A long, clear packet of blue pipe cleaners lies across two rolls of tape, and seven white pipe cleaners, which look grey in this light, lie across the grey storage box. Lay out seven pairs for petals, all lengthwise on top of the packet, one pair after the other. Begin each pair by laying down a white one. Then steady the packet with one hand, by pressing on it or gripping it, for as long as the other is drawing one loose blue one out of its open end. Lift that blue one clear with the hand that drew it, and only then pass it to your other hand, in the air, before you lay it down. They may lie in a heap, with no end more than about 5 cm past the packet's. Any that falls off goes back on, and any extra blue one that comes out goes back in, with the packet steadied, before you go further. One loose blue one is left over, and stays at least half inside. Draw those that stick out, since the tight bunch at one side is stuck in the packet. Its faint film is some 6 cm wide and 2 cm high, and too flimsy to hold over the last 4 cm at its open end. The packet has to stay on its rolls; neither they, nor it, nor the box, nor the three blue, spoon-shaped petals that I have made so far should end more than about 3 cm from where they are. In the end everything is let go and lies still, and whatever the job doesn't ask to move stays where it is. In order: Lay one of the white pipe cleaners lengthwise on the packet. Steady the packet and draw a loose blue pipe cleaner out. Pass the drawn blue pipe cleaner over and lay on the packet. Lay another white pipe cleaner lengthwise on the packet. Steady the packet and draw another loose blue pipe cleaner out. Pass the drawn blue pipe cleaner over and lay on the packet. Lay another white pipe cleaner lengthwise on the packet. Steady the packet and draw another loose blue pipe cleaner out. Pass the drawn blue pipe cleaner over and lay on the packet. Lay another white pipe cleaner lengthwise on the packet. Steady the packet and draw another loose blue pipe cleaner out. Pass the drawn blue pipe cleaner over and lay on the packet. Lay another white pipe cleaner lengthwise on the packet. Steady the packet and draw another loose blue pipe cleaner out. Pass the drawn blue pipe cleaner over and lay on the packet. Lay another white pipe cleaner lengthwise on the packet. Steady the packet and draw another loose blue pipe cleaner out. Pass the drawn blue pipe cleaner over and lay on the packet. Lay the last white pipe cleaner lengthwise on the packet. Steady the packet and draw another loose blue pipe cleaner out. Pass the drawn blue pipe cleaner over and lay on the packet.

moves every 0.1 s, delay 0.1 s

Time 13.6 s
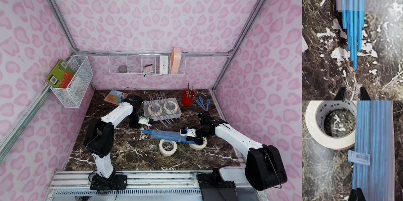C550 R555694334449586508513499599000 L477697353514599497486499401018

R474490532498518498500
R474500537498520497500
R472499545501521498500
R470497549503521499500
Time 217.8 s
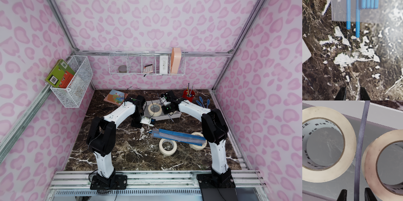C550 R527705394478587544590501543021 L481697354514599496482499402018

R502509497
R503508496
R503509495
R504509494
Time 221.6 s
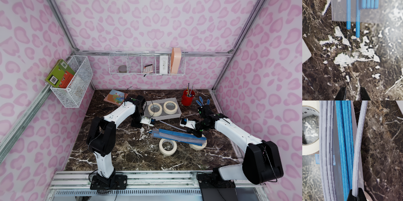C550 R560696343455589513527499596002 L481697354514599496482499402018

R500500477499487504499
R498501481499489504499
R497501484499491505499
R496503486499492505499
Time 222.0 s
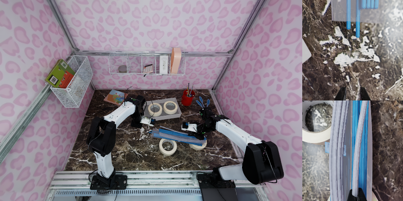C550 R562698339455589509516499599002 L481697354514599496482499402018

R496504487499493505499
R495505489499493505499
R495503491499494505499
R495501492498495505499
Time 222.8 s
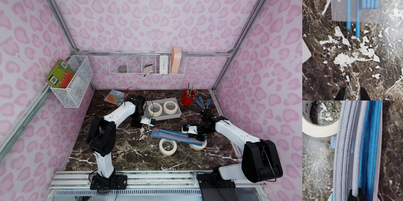C550 R562701337454588506510499599002 L481697354514599496482499402018

R496497493498498504499
R497498493498499503499
R498499494
R499499496
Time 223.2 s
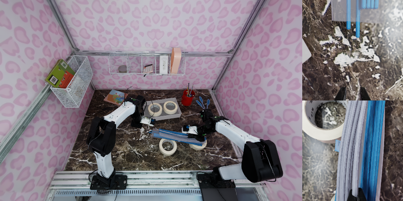C550 R561700336451587504509501600002 L481697354514599496482499402018

hold
hold
hold
hold
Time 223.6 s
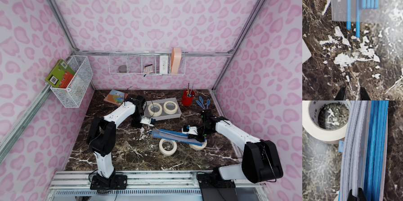C550 R561700335450587503508501600002 L481697354514599496482499402018

hold
hold
hold
R500501501500500500514
R500501501500500500513
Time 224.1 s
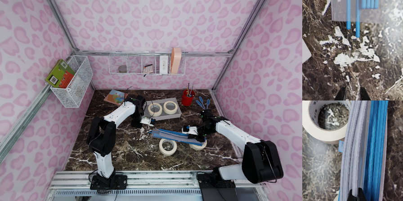C550 R561700335450587504508501600005 L481697354514599496482499402018

R500501501500500499509
hold
hold
hold
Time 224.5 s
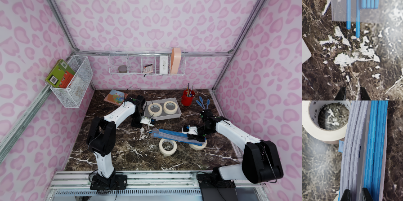C550 R561700335450587504508501600014 L481697354514599496482499402018

R502498501500502500500 L504503498
R501496502500503500500 L509505497
R501495503500504500500 L513507496
R501494505501505500500 L515509496
R502494507501505499540 L517511495
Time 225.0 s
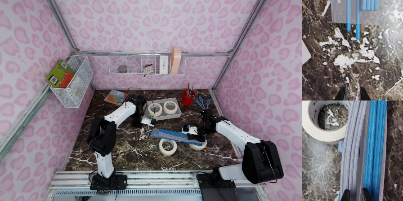C550 R561700335450587504510501599014 L483698354514599496481499402018

R502495509501506499540 L517511495
R502496510501506499540 L516512494
R503496512502506499536 L516513493
R503500512502505499527 L515514493
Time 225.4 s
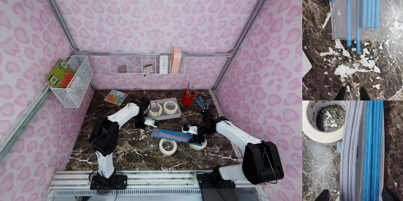C550 R561699336450587505514503599072 L487699353515599496481499402018

R503504511503504499509 L515514494
R502509510502503499500 L514516494
R503514507 L513517494
R503518505 L510519495
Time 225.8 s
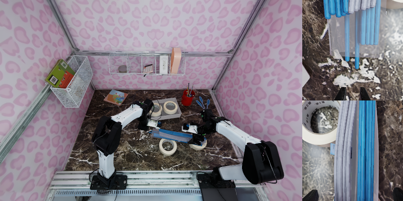C550 R561700337450586507516501599089 L492702351515599496481499402018

R503517504 L508519496
R502513505 L505516498
R502510506 L504514498
R502510505 L504513498
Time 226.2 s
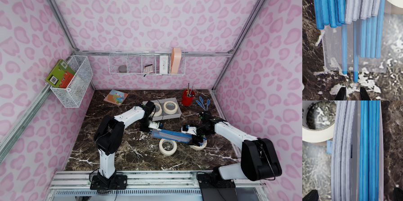C550 R561704337450586507517501599089 L494706351515599496482499402018

R502511504 L503514497
R503510503 L503514497
R502507504 L502514497
R502505504 L502513497
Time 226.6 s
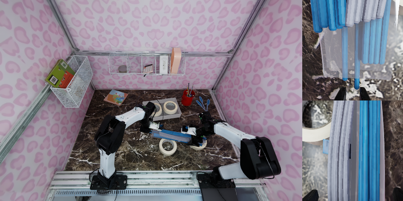C550 R561706338450586507517501599089 L494708351515599496482499402018

R503504503 L502511497
R503504502 L502509497
R503504502 L502507497
R502504501 L501506496
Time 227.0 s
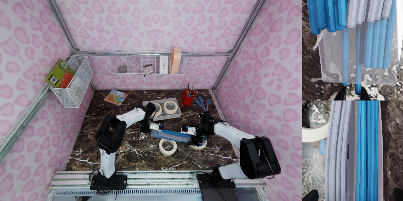C550 R561707338450586508517501599089 L494710351515599496482499402018

R502503501500501499467 L501506496
R501501501500500499467 L501505496
R501500501500500500483 L501503499
R500500501500500500494
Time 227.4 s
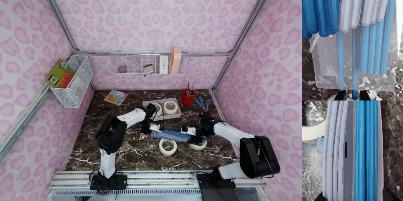C550 R561708338451587508518501598064 L495711350514599496482499402018

R500500500500500500494
R500500500500500500494
R500500501500500500504
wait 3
L499500498
L499500496
L499500497
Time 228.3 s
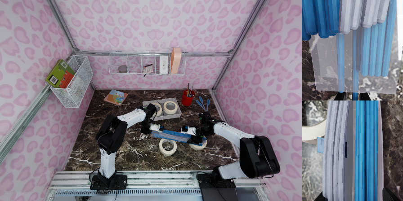C550 R561708338451587508518501598063 L495711350514599496482499402018

L500498499
L501496501501500499482
L502496501501500499482
L502496501501500499495
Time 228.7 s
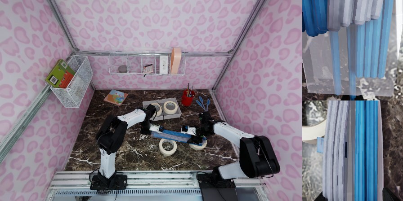C550 R561708338451587508518501598063 L494712349513599495482498402004

L502496501
L501496501
L501496501
L501493499
L500489497500501498498
L493489498497502499498
L485490499495503499498
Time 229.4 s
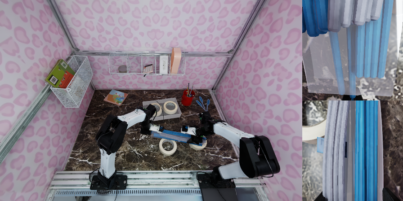C550 R561708338451587508518501598063 L494712349514599496482498402003

L471490501493503500498
L460491502491504500498
L468493500493504500498
L469493501493505500498
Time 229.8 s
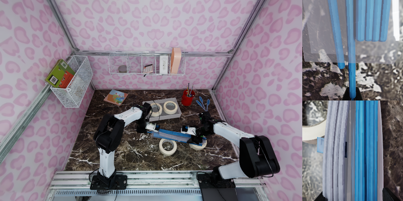C550 R561708338451587508517501598063 L486711350513599491483493402003

L467493503494504499498
L469493503494504499498
L462496502493503500498
L460496503492504500498
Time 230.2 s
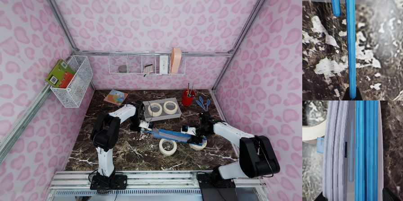C550 R561708338451587508518501598063 L476710352512598486482489402003

L466497502493504499498
L462498501491504500498
R501500498 L460499501491504500498
R501500498 L464500500491504500498
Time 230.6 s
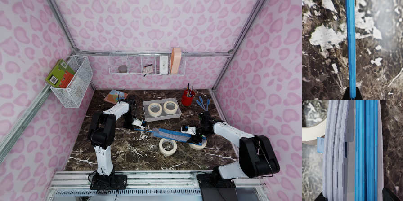C550 R561708339451586509518501598063 L464709355512598483481485403003

R501500498 L461500500491503500498
R501500498 L459500501491504500498
R501500498 L464501501492504500498
R501500498 L461501501493503500498
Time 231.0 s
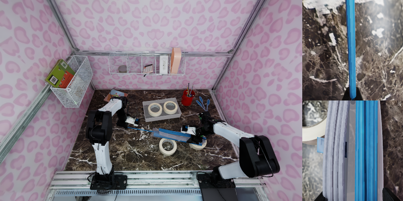C550 R561708339451586509518501598063 L451709358512597478482481404003

R501500498 L460501499494504500498
R501500498 L464502499494504500498
R500500498 L460502499495503500498
R500500498 L459502499494503500498
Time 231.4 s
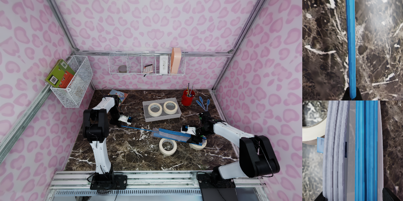C550 R561708339451586509518501598063 L441709360511597478482480404003

R500500498 L464502498494503499498
L461502498494503499498
R500500498 L460502497494503499498
L465502496494503499498
